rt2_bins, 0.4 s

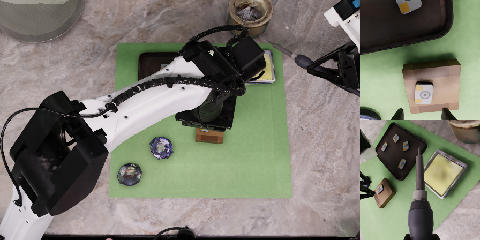R 350 -240 124, 17 77 -62, 61 -58 -55, 18. L 269 -37 52, 2 -2 -100, -18 -98 2, 36. Camera 0 5 859, 32 1 -95, 0 -100 -1

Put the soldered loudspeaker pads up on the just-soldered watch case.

0 128 128 128 128 128 128 255 128 128 117 133 132 125 159
